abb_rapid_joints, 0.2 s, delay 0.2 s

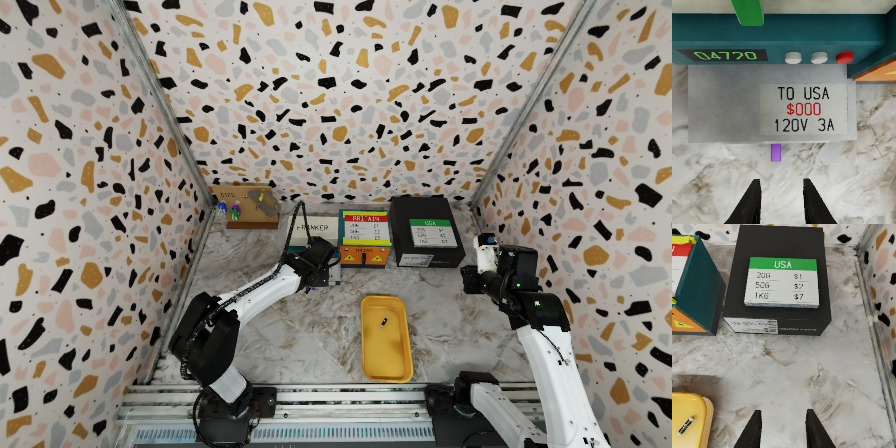R joints -4 53 60 -52 -3 -3, 269 -314 252, 71 0 -70, 0 -100 1, 30. L joints -37 94 67 -38 -14 -32, 332 111 109, 46 -4 -89, -2 -100 3, 29. Camera -100 59 905, 63 -2 -78, -1 -100 2
T_ROB_R: MoveAbsJ [-4.1,52.9,59.9,-51.7,-2.5,-2.9], vmax, fine, tool0;
T_ROB_R: g_MoveTo 30.4;
T_ROB_L: MoveAbsJ [-36.6,94.5,66.6,-38.1,-14.1,-32.3], vmax, fine, tool0;
T_ROB_L: g_MoveTo 29.0;

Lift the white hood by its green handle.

T_ROB_R: g_MoveTo 30.1;
T_ROB_L: MoveAbsJ [-30.2,102.7,87.8,-45.7,-15.2,-24.4], vmax, fine, tool0;
T_ROB_L: g_MoveTo 30.4;
